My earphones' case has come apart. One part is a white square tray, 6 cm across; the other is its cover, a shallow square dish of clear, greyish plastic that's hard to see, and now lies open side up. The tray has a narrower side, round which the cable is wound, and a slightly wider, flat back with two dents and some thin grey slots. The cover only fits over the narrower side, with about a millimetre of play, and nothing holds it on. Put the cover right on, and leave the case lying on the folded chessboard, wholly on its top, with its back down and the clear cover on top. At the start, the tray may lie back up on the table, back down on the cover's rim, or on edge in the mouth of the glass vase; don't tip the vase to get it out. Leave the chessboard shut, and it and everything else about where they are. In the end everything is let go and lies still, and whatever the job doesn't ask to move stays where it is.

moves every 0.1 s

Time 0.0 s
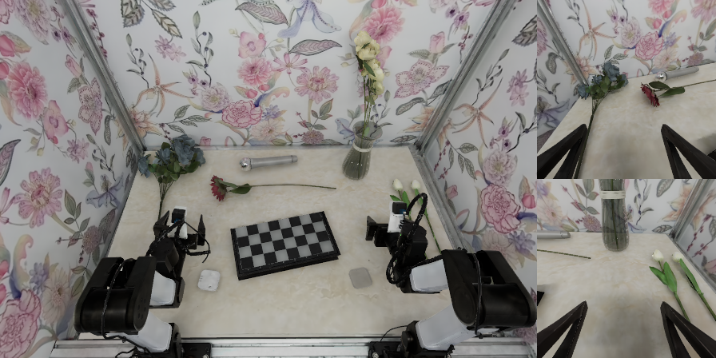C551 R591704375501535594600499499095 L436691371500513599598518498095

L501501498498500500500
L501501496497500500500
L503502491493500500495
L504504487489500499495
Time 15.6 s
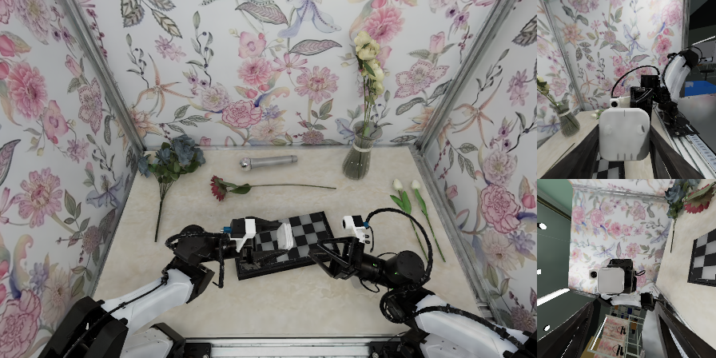C551 R524660327406484530488598516080 L508649328598484507510515402057

R491475495501499512500 L499492501504498497500
R493475497502500511500 L499494501503499498500
R494477499503500509500 L499495500
R493479499503500508500 L500498500
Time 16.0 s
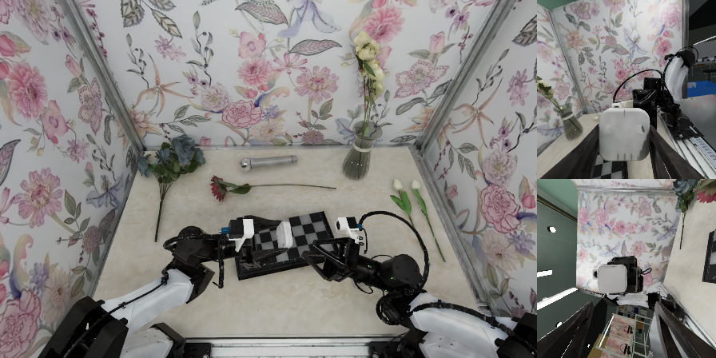C551 R521658326406479528482597513080 L508647328598481508511518402057

R493478500503500508500
R494477500504500507500
R494477501504500507500
R494478502504501506500
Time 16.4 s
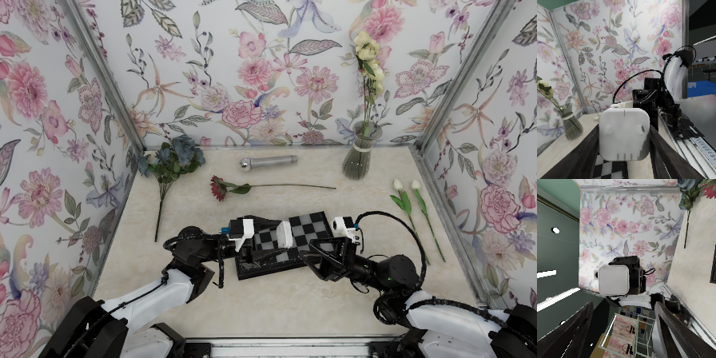C551 R519657326407476528479597512080 L508647329598481508511518402057

R495481501504501505500
R497482501504501504500
R499483501504501504500
R499483501504500504500
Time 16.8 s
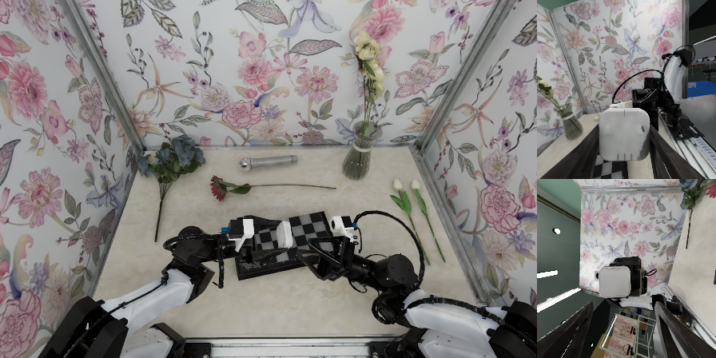C551 R518656326407476528478597512080 L508647329598481508511518402057

R499484501504500504500
R499484500504500504500
R500487500503500503500
R500492499
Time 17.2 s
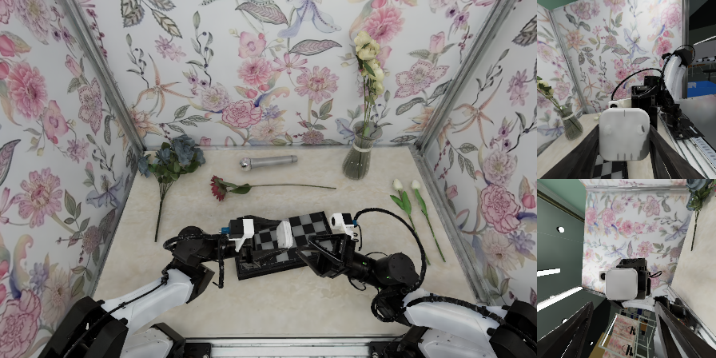C551 R518653326408473527476596515080 L508647329598481508511518402057

R500496499
R500497499
R501498499
R501498500
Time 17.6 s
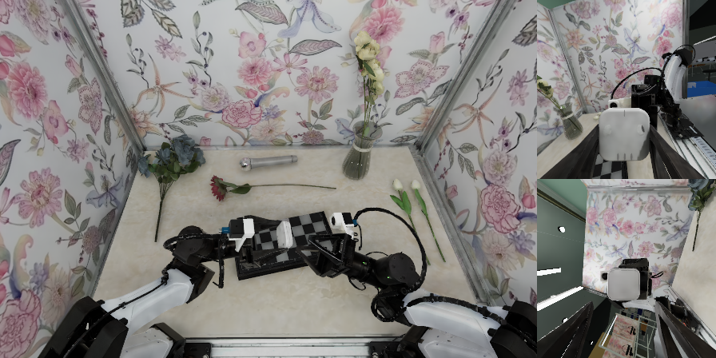C551 R518653326408472527475596516080 L508647329598482508511517402057

hold
hold
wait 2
R496499502
R491497504500500501500
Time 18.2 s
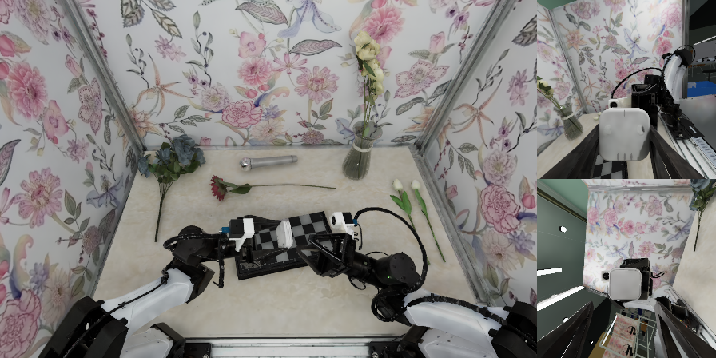C551 R518651326408471527475595516080 L508647329598482508511518402057

R484496506
R481498507499501501500
R483498507
R487497507
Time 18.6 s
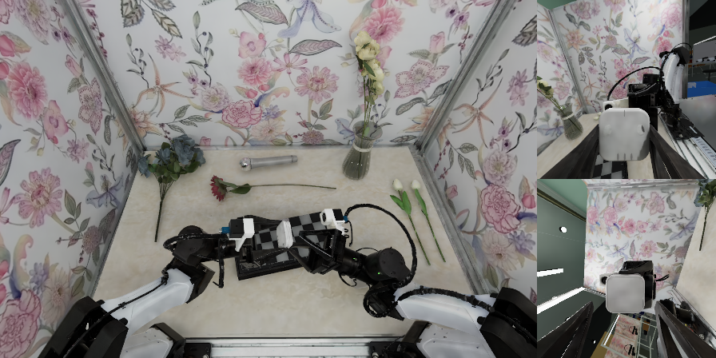C551 R512650327408470526473595514080 L508647329598482508511518402057

R489498507
R490499506
R490501505
R491501504
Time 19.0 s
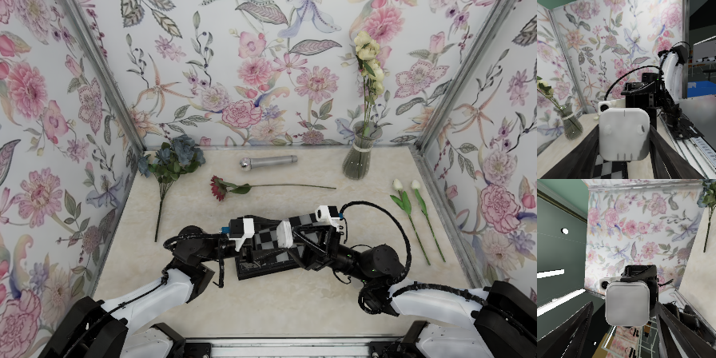C551 R509648329409469527472595514080 L508647329598482508511518402057

R491502504
R492503504
R493505503500501499495
R495506502500501498495
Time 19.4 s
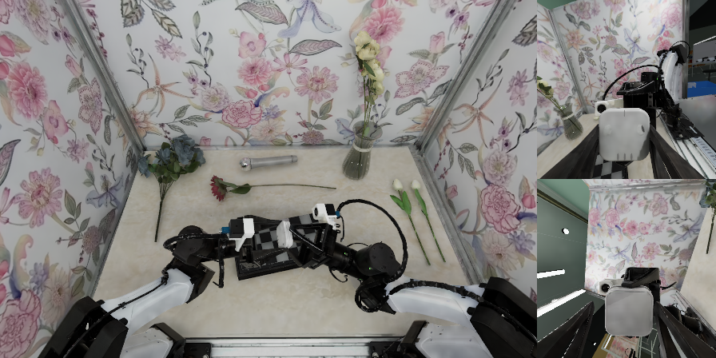C551 R507647330409469527472595515077 L508647329598482508511518402057

R497506501500501498492
R498505501501501499492
R498505501501500499492
R498505501501500498492
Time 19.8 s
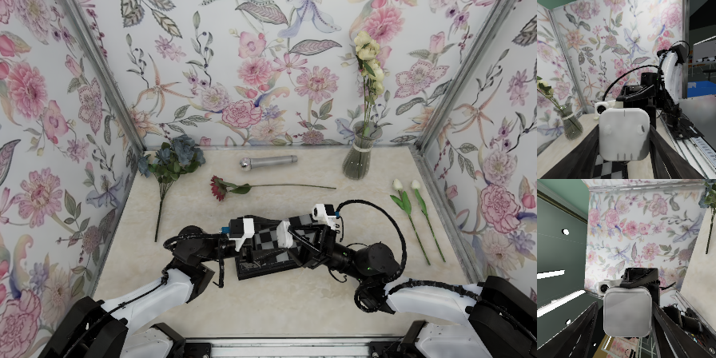C551 R507648330409469528472595515066 L508647329598482508511518402057

R498504501501500498492
R499503500501500499492
R499502500500500499492
R499502500500500499492
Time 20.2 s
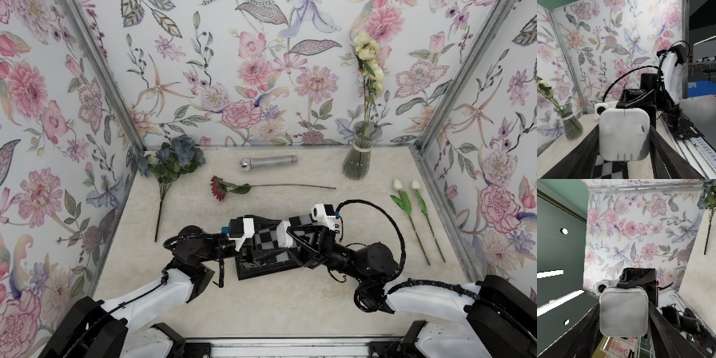C551 R507648330409469528473595515058 L508647329598481508511518402057

R499502500500500499495
R499502500500500499495
R499502500500500499506
hold
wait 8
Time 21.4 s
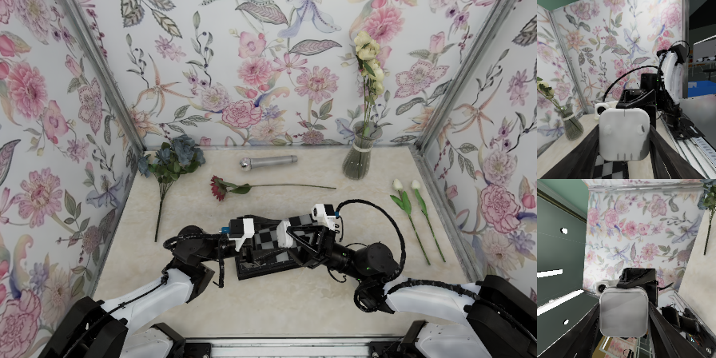C551 R507648330409469528473595516057 L508647329598481508511518402057

hold
hold
L500501500500500500521
L500501500500500500521
L500501500500500500513
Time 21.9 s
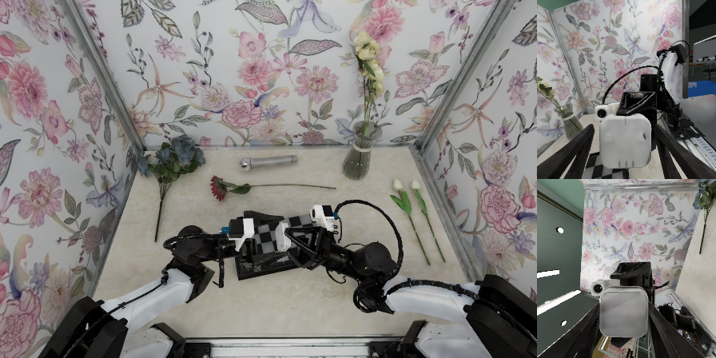C551 R506650330408472528476596515057 L508647329598481508511518402077

R503495500
R503493500501500503500
R503493500501500503500
R503493500501500503500 L496502500
R503494499500500503500 L492502500
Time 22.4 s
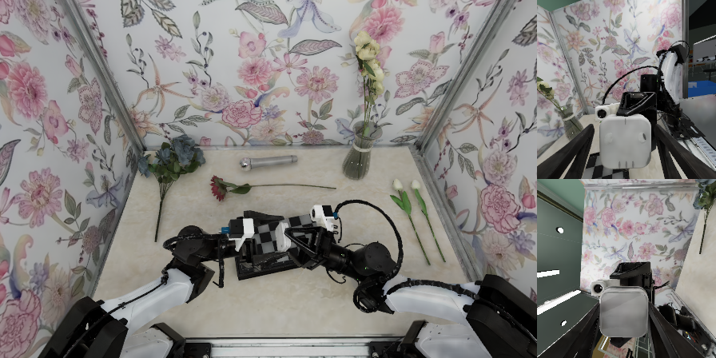C551 R506650330408472528475596515057 L508647329598481508511519402077

R504496499 L484504496
R505498499 L476505493
R506503499500500498500 L470504482
R508508500501500495500 L468502474
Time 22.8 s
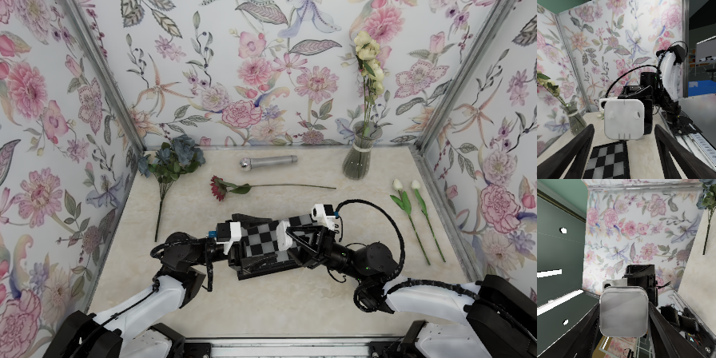C551 R507648330409470528473595516057 L500647327598481510514519403077

R508514502501500490500 L473501468500503500500
R506522504501499484500 L478501468499503501500
R501531507501499478500 L487504475496503502500
R496534509502499473500 L493508484493502503500
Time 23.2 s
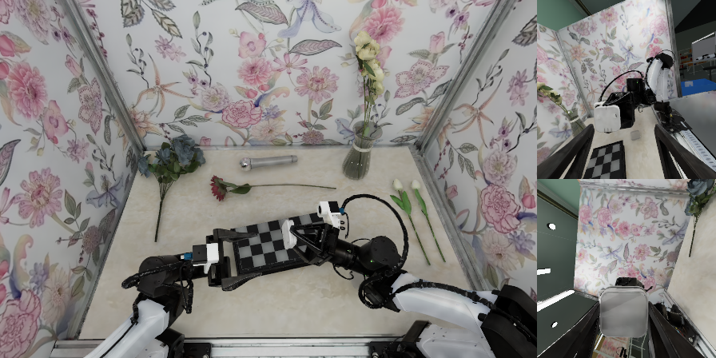C551 R509651332406480528485597518057 L493643315597477507513526404077

R493534510503498471500 L498512494492502504500
R493535511503498470500 L500515502491501504500
R494538511502498469500 L501514504492501504500
R495540510502499468500 L500511503493500503500
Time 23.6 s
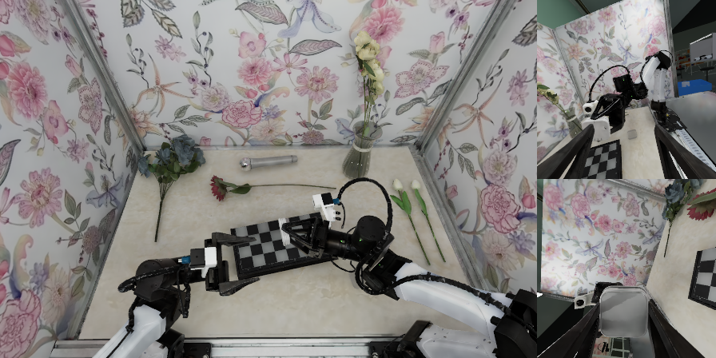C551 R507656337404502528508597523057 L492644314597479506511524404077

R496542511502499468500 L500510503494500502500
R497545511501499467500 L500509503495500502500
R499547512501499467500 L500507503496500501500
R501545512501500467500 L500504502
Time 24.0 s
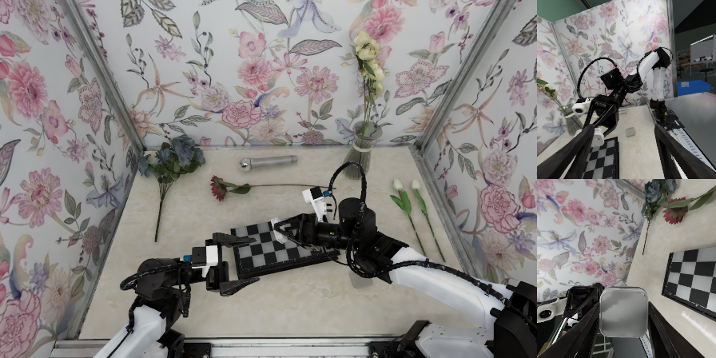C551 R505664342407526527534590526057 L492646315598480507511520403077

R502543512502500467500 L500503501
R502542510502500467500
R502541508503499467500
R503541508503499467500
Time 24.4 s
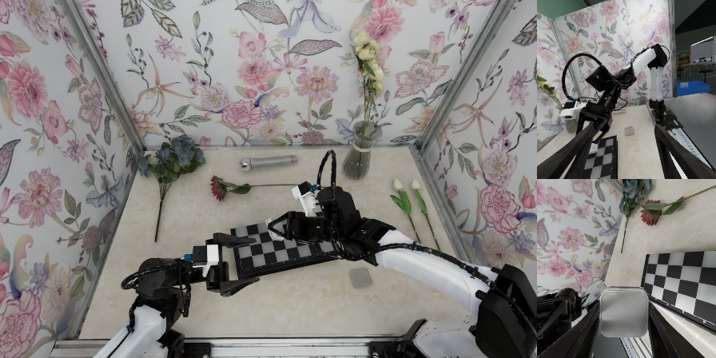C551 R503672347418549529557577529057 L492647315598481507511519402077

R505540509503499467500
R506539510502500467500
R507538509502500467500
R507537508502500467500
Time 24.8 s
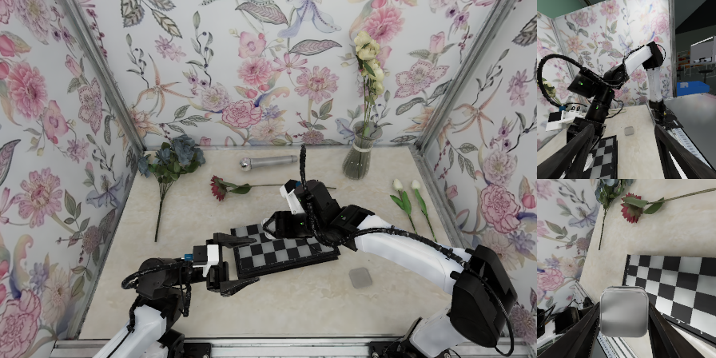C551 R501679352434568531575558532057 L492647315598481507511518402077

R508536508503499467500
R509535508503499467500
R511535509503500467500
R512534509502500467500
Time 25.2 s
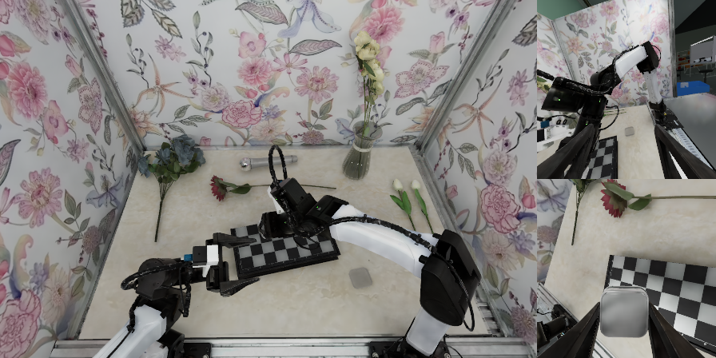C551 R499687357454582535587535534057 L492647315598480507511519402077

R513535508502500468500
R514535506502500469500
R515535503501500473500
R515532500500500478500
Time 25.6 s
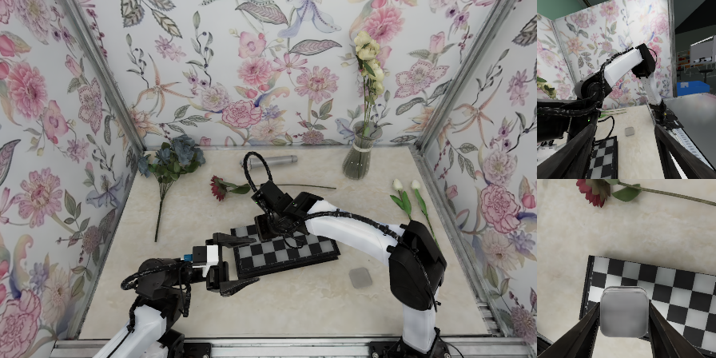C551 R499695360473589537593513535057 L492647315598480507511519402077

R515527499500500482500
R514519498499500487500
R511516497499500490500
R509515496499499491500
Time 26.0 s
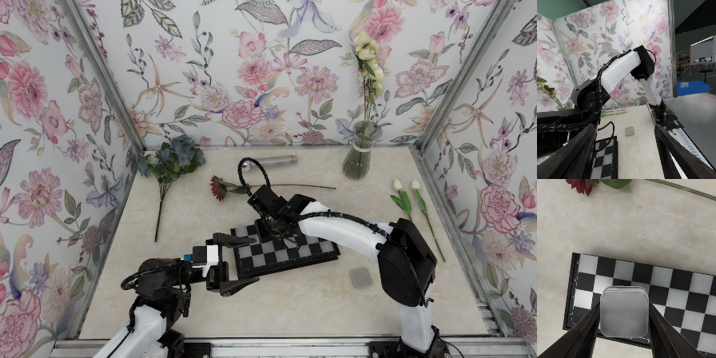C551 R500699361480590538594506535057 L492647315598480507511519402077

R508517496499499492500
R508519495499499492500
R507518495499499493500
R508519494499499493500
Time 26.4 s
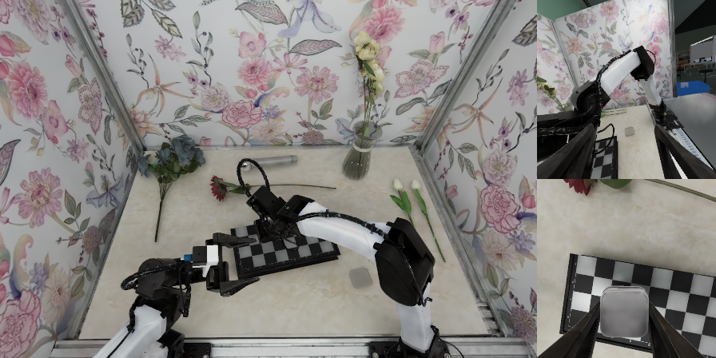C551 R500700362481590539594505535057 L492647315598480507511519402077

R509522494498499493500
R510521493497499492500
R510519493497499492500
R510517493498499493500
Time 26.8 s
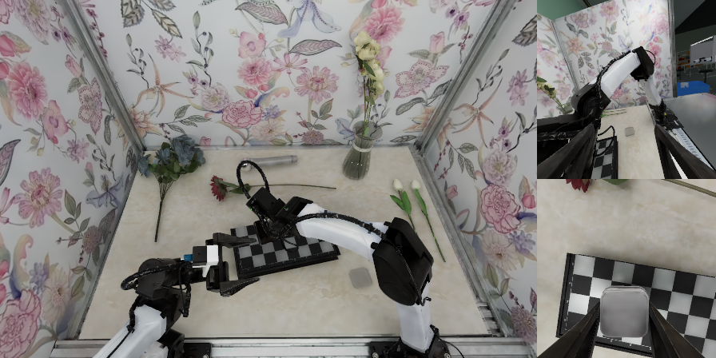C551 R500702362481590539594505535057 L492647315598480507511519402077

R510515493498499493500
R510514493498499493500
R510514493498499493500
R509513493498500494500
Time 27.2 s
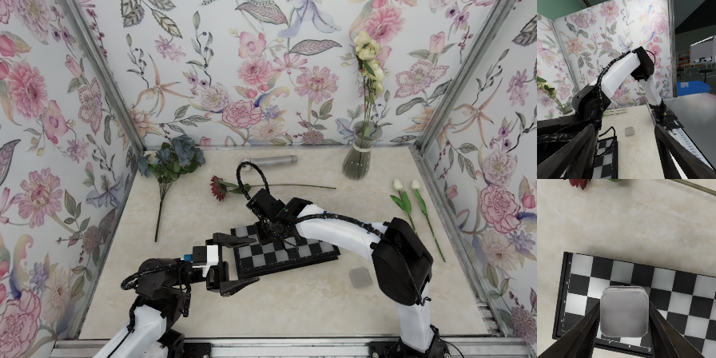C551 R501703361483590539594503535057 L492647315598480507511519402077

R508511494497500495500
R506507496498500496500
R503502498
hold
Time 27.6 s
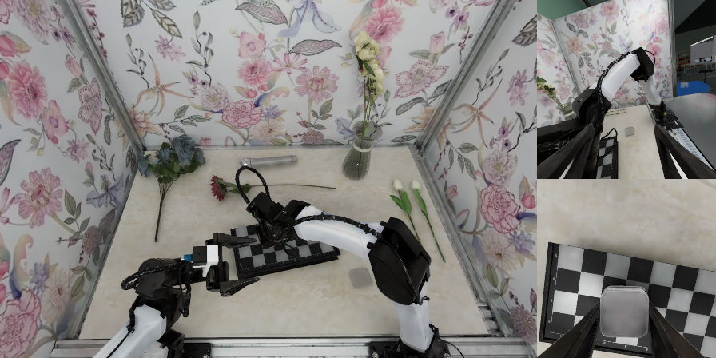C551 R502706360486592537594500535057 L492647315598480507511519402077

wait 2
R499498501
R499498501
R498498501
R498498501
R499498501
R499498501
R498498501
R498500501
R497502501502500502500
R496505501504501502500
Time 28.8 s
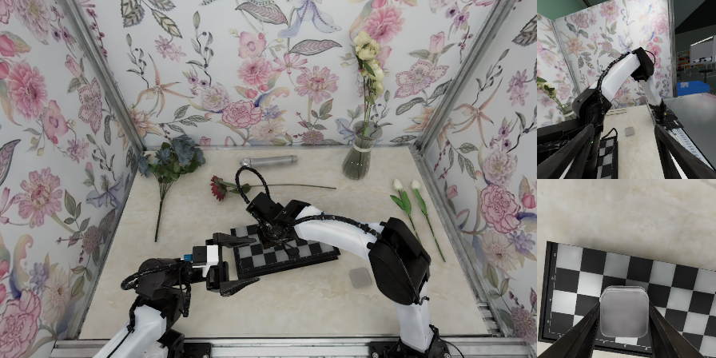C551 R502706360486592537593499535057 L492647315598480507511519402077

R495509501505501503500
R497510501505501503500
R497507502505501503500
R497502504504502503500
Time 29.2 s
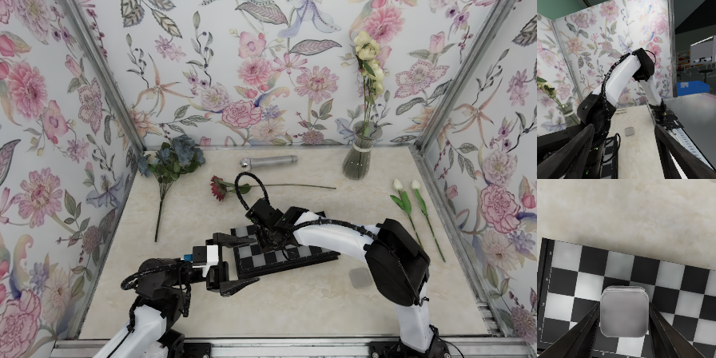C551 R501709359486590540593499536058 L492647315598480507511519402077

R498499503503502503500
R500499502502502502521
R501500501502502502521
R501500501501502502513
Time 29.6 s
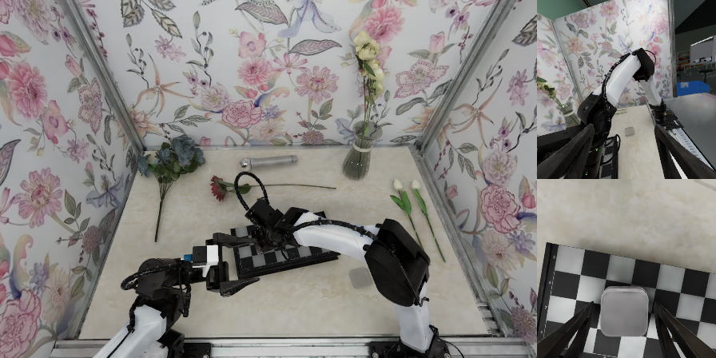C551 R501709360485590542593499536077 L492647315598480507511519402077

hold
R501498500
R500497500
R500497500
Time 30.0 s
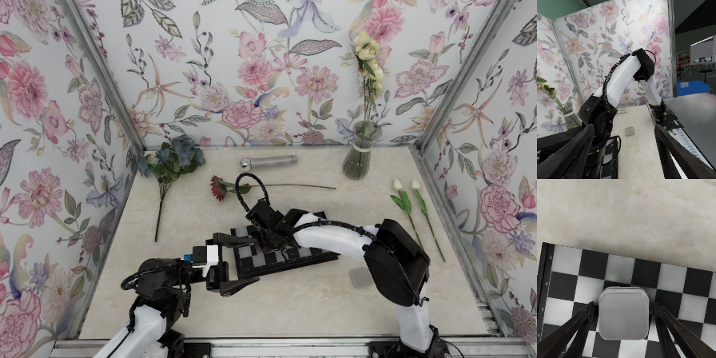C551 R501710360484589542594500535077 L492647315598480507511519402077

R501496500
R501492499
R502489498
R505482495
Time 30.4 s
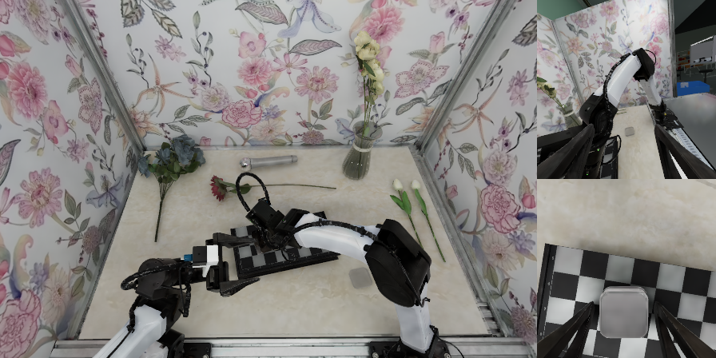C551 R501709360484589542594500534077 L492647315598480507511519402077

R508476493
R518473487
R527474482499501499500
R538484477498502498500
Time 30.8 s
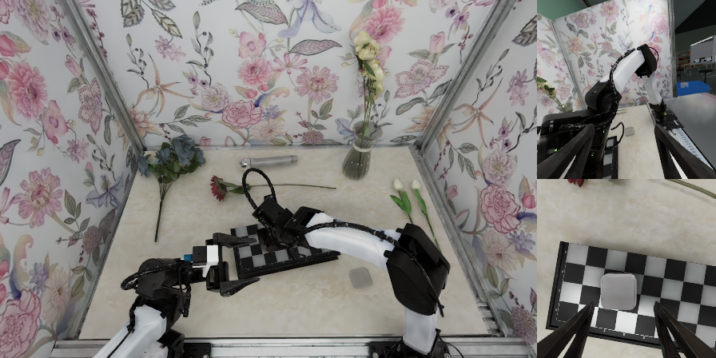C551 R506701356483588543594502534077 L492647315598480507511519402077

R542492477498502497500
R541500480498502497500
R540503481498503497500
R541503484498503498500
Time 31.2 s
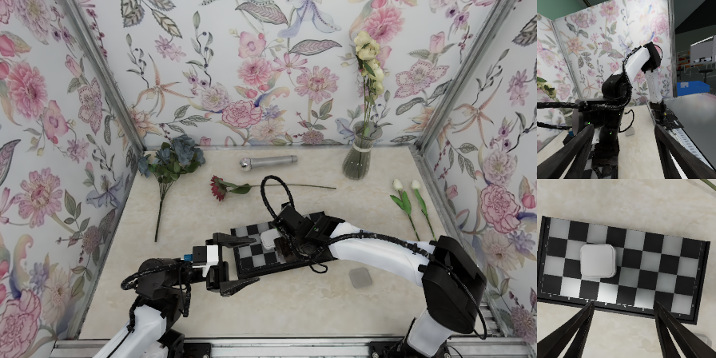C551 R519700348485590542594500533077 L492647315598480507511519402077

R542502484499503499500
R529500490
R527500489500501500500
R529502488499501500500
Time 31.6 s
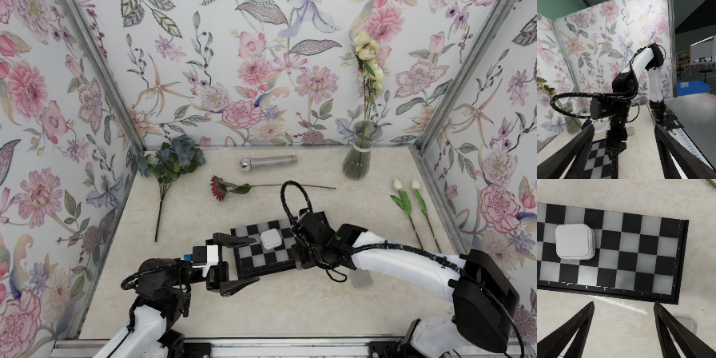C551 R530700343487590542596500529077 L492647315598480507511519402077

R538505483
R529502488
R527502487499500500500
R529504484
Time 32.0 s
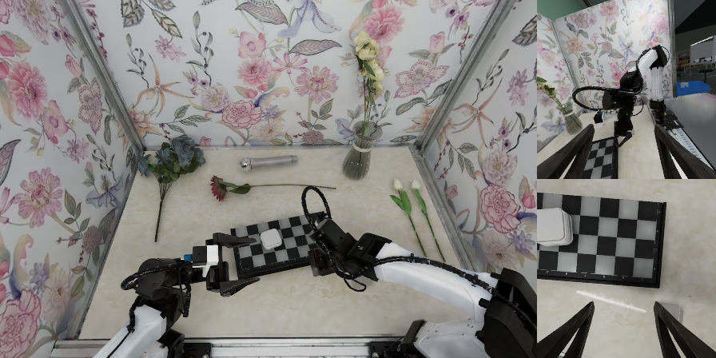C551 R541701339488589544597500526077 L492647315598480507511519402077

R537507480497500499500
R528504485497499499500
R527504484496499498500
R530507482495498498500
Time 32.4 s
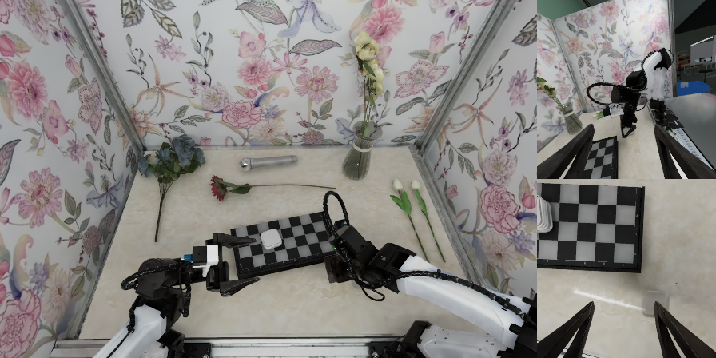C551 R551701335488589544597501523077 L492647315598480507511519402077

R537509477495499497500
R529507481496498498500
R523507484495497498500
R520510486495497498500
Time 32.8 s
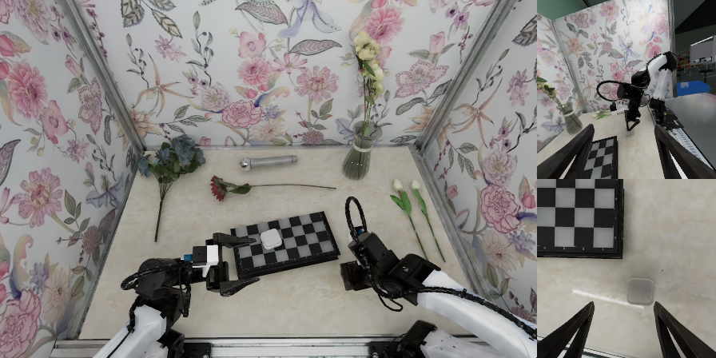C551 R560702331490589545598501521077 L492647315598480507511519402077

R521512486495497497500
R518510486495497498500
R511507490495496498500
R508508492495496499500
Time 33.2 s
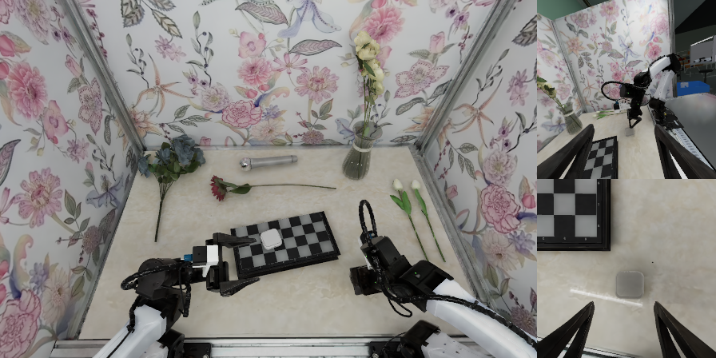C551 R566704328491589544598500519077 L492647315598480507511519402077

R506509492496496499500
R507510492496496499500
R506508493497497499500
R504506495497497499500
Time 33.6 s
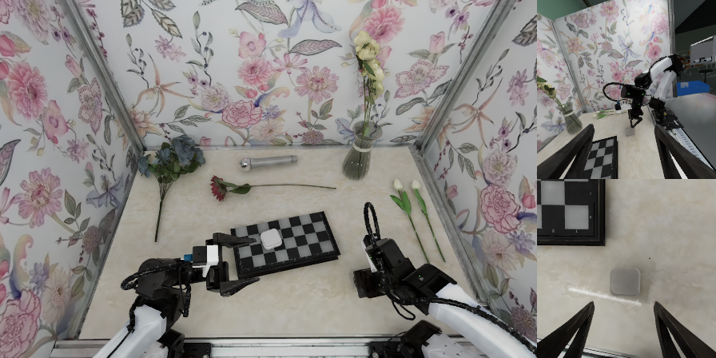C551 R569706327492590543598500520077 L492647315598480507511519402077

R501507497497497500500
R500508498497497500500
R499507499497497500500
R497504500498497500500
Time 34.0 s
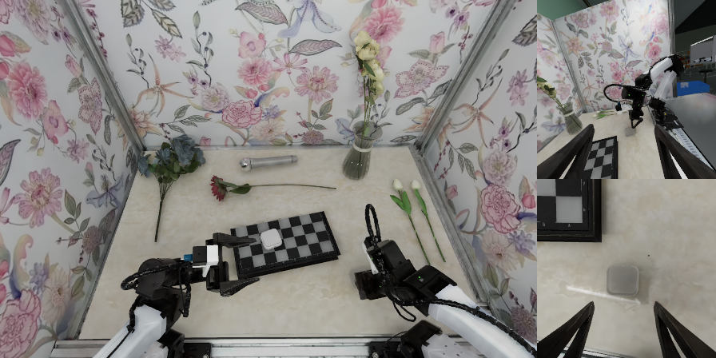C551 R570707326492590542598499520077 L492647315598480507511519402077

R497502500498497501500
R497502500498497501500
R497502499498497501500
R497502499498497500500
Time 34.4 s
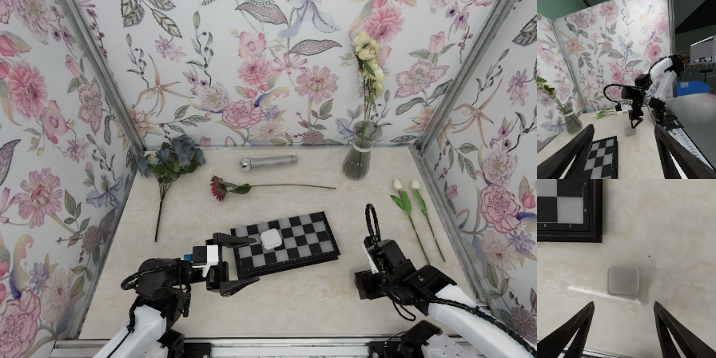C551 R569708326491591542598500521077 L492647315598480507511519402077

R497502499498497500500
R498501500
hold
hold
